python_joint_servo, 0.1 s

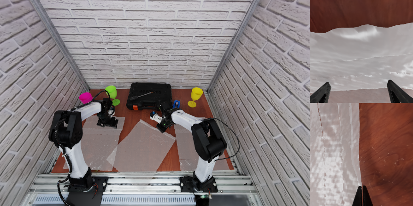R joints 26 106 70 -40 -17 -25, 325 -95 45, 7 35 -93, 79 -59 -17, 2. L joints -5 116 79 -56 0 1, 353 273 15, -6 1 -100, -12 -99 0, 89. Camera -52 -54 805, 63 -1 -78, 0 -100 1
right.servo_j([0.454, 1.859, 1.223, -0.695, -0.292, -0.428])
right.gripper.move(0.002)
left.servo_j([-0.084, 2.030, 1.387, -0.985, -0.003, 0.022])
left.gripper.move(0.089)

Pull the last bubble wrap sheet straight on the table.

right.servo_j([0.424, 2.040, 1.492, -0.932, -0.388, -0.799])
right.gripper.move(0.000)
left.servo_j([-0.084, 2.042, 1.363, -0.934, -0.006, 0.022])
left.gripper.move(0.090)
